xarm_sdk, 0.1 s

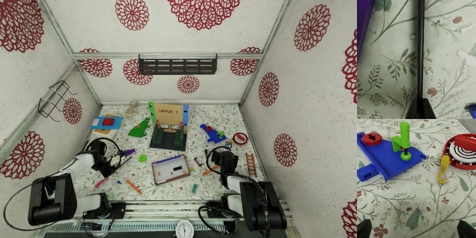R 287 -337 46, 82 -21 -54, -25 -97 0, 93. L 195 316 23, 11 -10 -99, -67 -74 0, 5. Camera -130 -64 879, 64 0 -77, -1 -100 0
right.set_servo_cartesian([287.0, -337.3, 46.3, 179.6, -57.5, -14.1])
right.set_gripper_position(850)
left.set_servo_cartesian([195.3, 315.7, 23.3, 179.9, -8.8, -42.2])
left.set_gripper_position(46)

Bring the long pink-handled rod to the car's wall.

right.set_servo_cartesian([287.1, -337.3, 46.4, 179.6, -57.5, -14.1])
left.set_servo_cartesian([196.1, 316.5, 22.2, 180.2, -8.6, -42.0])
left.set_gripper_position(0)
